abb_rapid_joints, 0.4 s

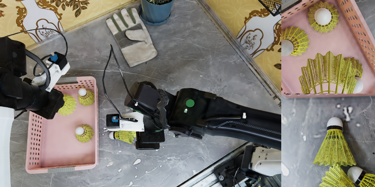R joints 39 89 69 -47 -13 -23, 253 -47 137, 16 41 -90, 91 -42 -2, 82. L joints -21 127 136 -89 9 31, 413 112 199, 12 -21 -97, -81 -59 3, 25. Camera 159 -3 745, 28 -16 -95, -49 -87 0
T_ROB_R: MoveAbsJ [39.3,89.4,69.0,-46.8,-13.4,-22.6], vmax, fine, tool0;
T_ROB_R: g_MoveTo 81.9;
T_ROB_L: MoveAbsJ [-21.4,126.5,135.9,-88.5,9.1,31.3], vmax, fine, tool0;
T_ROB_L: g_MoveTo 25.0;

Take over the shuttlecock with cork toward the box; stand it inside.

T_ROB_R: MoveAbsJ [40.4,90.9,70.6,-49.6,-10.6,-21.2], vmax, fine, tool0;
T_ROB_R: g_MoveTo 82.7;
T_ROB_L: MoveAbsJ [-22.3,128.9,135.8,-89.0,5.9,31.4], vmax, fine, tool0;
T_ROB_L: g_MoveTo 19.6;
